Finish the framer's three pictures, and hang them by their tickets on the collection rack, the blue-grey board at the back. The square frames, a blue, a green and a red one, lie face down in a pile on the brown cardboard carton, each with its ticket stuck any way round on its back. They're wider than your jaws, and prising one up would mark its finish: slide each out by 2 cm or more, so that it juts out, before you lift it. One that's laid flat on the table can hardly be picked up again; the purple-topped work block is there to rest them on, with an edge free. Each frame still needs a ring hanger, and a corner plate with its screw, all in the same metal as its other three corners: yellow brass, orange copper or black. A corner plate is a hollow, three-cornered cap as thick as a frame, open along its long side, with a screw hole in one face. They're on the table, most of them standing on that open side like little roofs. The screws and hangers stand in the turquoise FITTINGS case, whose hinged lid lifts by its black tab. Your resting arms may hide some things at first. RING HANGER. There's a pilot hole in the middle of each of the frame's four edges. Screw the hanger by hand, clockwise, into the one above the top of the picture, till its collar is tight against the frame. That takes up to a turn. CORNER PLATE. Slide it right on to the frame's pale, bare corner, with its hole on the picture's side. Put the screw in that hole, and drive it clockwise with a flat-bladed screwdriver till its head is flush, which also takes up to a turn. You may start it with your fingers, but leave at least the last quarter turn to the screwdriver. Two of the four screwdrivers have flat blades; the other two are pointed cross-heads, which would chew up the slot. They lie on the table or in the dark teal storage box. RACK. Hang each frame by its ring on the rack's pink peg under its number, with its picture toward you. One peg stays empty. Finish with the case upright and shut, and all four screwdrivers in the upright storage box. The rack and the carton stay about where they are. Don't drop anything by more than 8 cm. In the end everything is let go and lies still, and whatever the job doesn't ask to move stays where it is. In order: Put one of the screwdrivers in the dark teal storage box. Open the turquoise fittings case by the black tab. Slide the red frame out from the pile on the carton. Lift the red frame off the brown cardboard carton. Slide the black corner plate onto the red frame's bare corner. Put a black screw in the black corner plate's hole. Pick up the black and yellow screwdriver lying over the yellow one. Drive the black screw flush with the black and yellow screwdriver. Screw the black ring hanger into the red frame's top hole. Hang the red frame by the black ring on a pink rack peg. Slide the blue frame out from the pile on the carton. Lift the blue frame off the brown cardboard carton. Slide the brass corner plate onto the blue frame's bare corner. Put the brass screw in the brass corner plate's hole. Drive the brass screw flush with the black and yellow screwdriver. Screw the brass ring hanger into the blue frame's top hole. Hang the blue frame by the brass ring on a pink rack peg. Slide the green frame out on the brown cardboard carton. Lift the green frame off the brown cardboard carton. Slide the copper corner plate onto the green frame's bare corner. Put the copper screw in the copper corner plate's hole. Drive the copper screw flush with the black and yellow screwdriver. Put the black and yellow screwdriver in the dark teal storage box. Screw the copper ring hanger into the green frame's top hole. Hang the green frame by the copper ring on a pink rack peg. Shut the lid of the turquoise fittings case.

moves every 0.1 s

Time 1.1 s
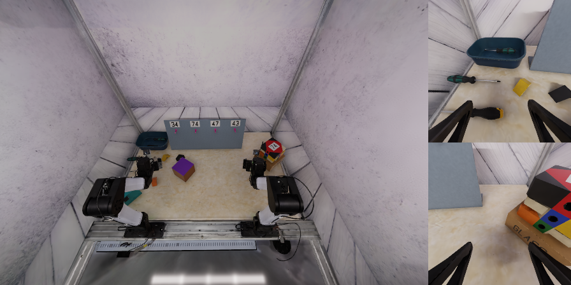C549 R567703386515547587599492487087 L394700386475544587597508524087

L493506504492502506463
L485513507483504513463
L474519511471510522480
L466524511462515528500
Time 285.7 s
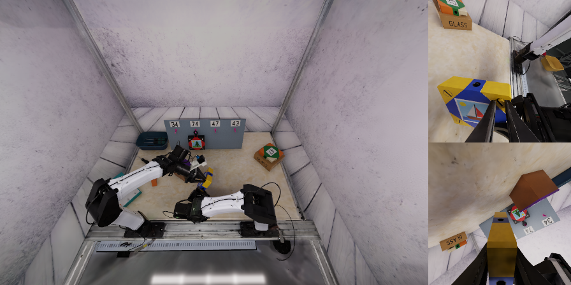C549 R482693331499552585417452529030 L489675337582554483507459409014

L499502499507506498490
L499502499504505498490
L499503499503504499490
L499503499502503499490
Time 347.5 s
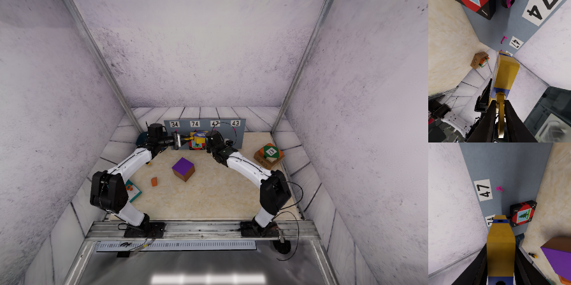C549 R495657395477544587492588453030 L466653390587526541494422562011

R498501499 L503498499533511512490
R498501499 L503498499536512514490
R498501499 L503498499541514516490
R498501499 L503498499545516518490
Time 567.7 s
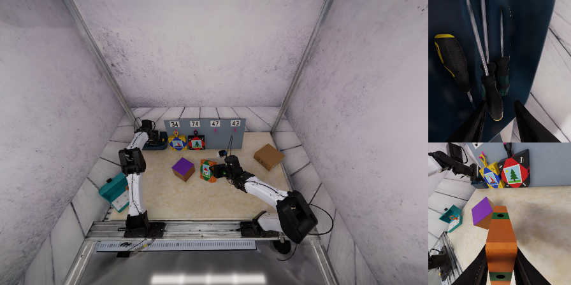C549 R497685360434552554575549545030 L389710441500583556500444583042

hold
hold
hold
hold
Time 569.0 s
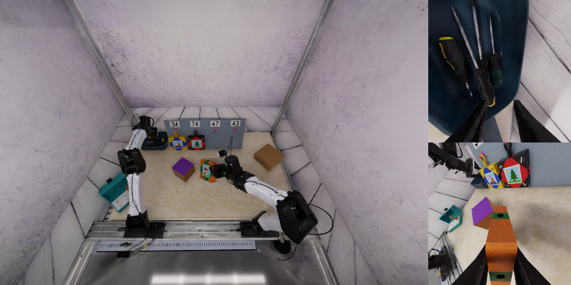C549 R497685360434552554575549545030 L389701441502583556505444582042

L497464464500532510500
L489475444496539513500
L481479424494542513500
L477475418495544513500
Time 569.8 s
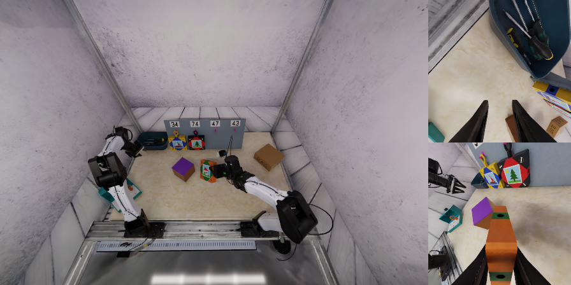C549 R497685360434552554575549545030 L376698394518593533567464565033

L498476411504548511492
L500477411506550512500
L501479415509553514500
L501482418511555516500
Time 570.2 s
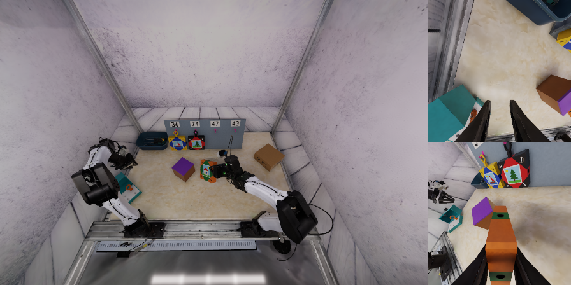C549 R497685360434552554575549545030 L373695366520594526591472530029

L500488430513556519500
L498492441515557521500
L494500455515556523500
L489506465516554524500
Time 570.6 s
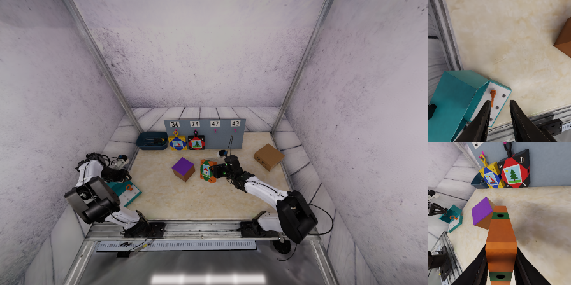C549 R497685360434552554575549545030 L371696346518595526597487481029

L488512474514548522500
L487515479513542519500
L492512485510531514500
L495509488508522510500
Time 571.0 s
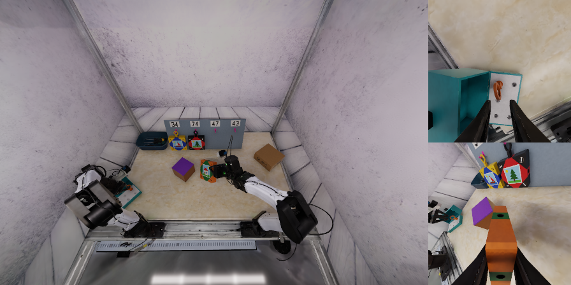C549 R497685360434552554575549545030 L368704338515595528586502448029

L498500496507514507500
L499494500506509505500
L500490503505506503500
L501490502505504502500
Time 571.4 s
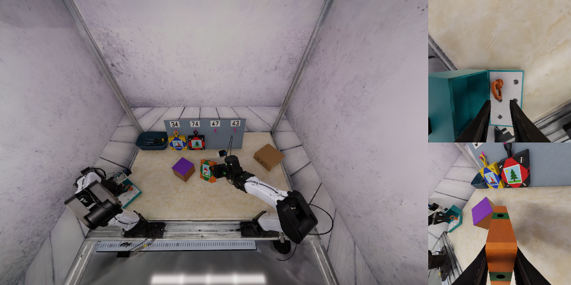C549 R497685360434552554575549545030 L367705337514595529581506442029

L502490501504503502500
L502490501504502501500
L503491501503501500500
L503495501
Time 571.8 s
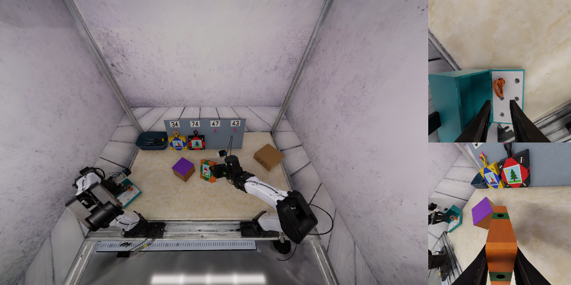C549 R497685360434552554575549545030 L367703337512594531580510440029

L504497501
L503498501
L501498501
hold
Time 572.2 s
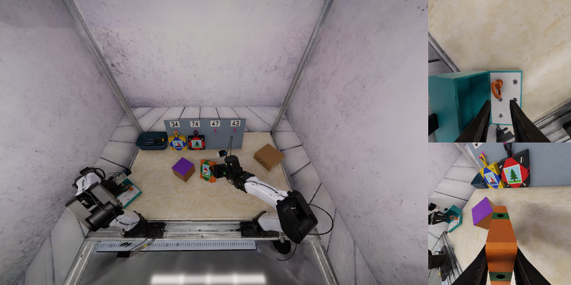C549 R497685360434552554575549545030 L368703337514594531580508440029

L499498501
L499499501
hold
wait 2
L498503503501491498500
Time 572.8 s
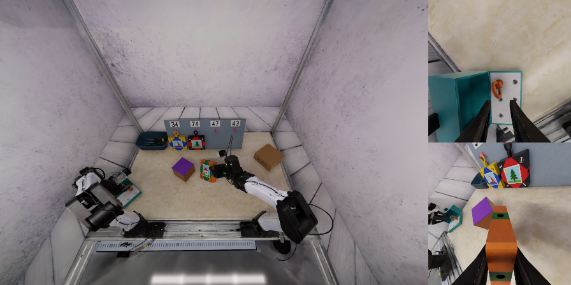C549 R497685360434552554575549545030 L368703337514594531580508441029

L496507505502483495500
L495512507503479494500
L496518507503478493500
L498522509503484495500
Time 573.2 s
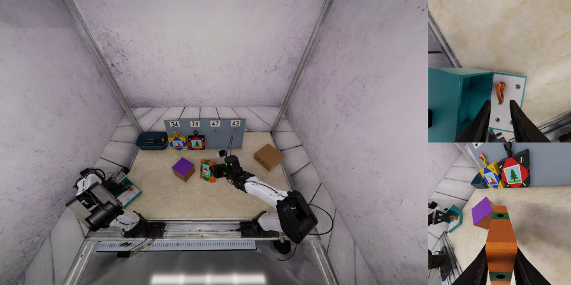C549 R497685360434552554575549545030 L367705339512593536589506455029

L498524512503490498500
L501527510501495498500
L505529508499497497500
L506522505498499497500
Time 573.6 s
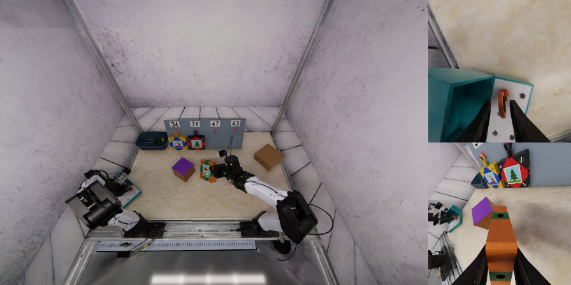C549 R497685360434552554575549545030 L367711341512592537592504460029

L504515503
L502509502
L502509501
L503509500
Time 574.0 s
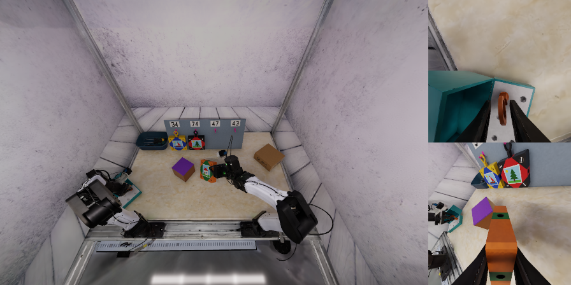C549 R497685360434552554575549545030 L367712342512592537592504460029

L503509499
L503508499
L502505499
L501502500
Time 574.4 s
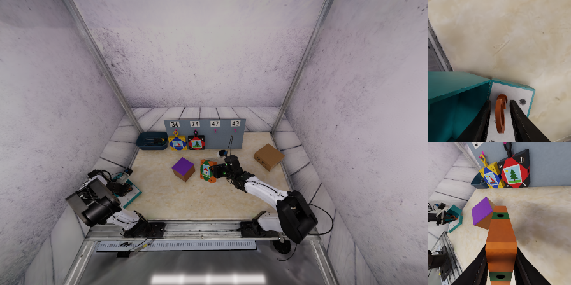C549 R497685360434552554575549545030 L368714342514592536592502461029

hold
hold
hold
hold
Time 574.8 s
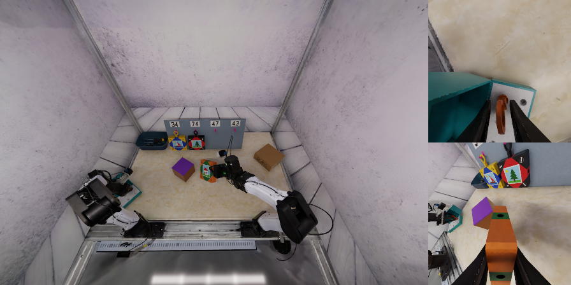C549 R497685360434552554575549545030 L368714342513592537592502461029

L500501499500500500471
L500501499500500500471
L499501499500500501488
L499501499500500501489
L499500499500500501489
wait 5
L500493499
L501485498499500500490
